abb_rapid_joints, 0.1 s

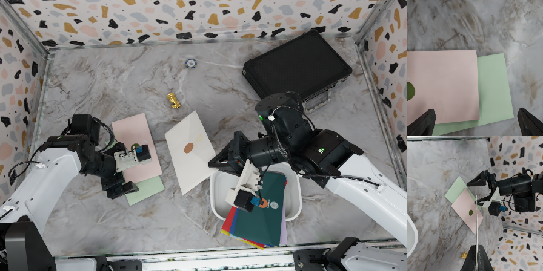R joints 37 82 69 -36 -42 -112, 223 4 237, -2 83 -56, 26 54 80, 1. L joints -2 90 54 -52 26 72, 257 226 63, 0 -43 -90, -96 -25 12, 85. Camera 51 38 828, 38 -2 -93, -5 -100 0
T_ROB_R: MoveAbsJ [37.1,81.6,68.9,-36.3,-42.2,-111.8], vmax, fine, tool0;
T_ROB_R: g_MoveTo 1.3;
T_ROB_L: MoveAbsJ [-1.7,90.4,54.1,-51.5,26.4,71.9], vmax, fine, tool0;
T_ROB_L: g_MoveTo 85.3;

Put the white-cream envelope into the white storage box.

T_ROB_R: MoveAbsJ [39.2,65.8,62.2,-47.5,-35.6,-108.8], vmax, fine, tool0;
T_ROB_R: g_MoveTo 0.0;
T_ROB_L: MoveAbsJ [-3.8,85.4,49.0,-38.2,23.0,68.3], vmax, fine, tool0;
T_ROB_L: g_MoveTo 85.9;
